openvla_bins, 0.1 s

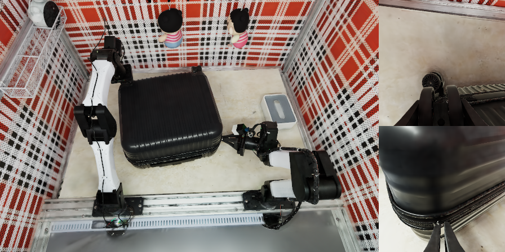R 151 55 920, -92 -15 36, 32 -82 47, 8. L -296 -216 991, -2 10 99, 99 -14 4, 45. Camera 930, -1 -50 -86

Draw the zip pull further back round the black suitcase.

128 125 131 128 123 125 0 128 128 128 128 128 128 2
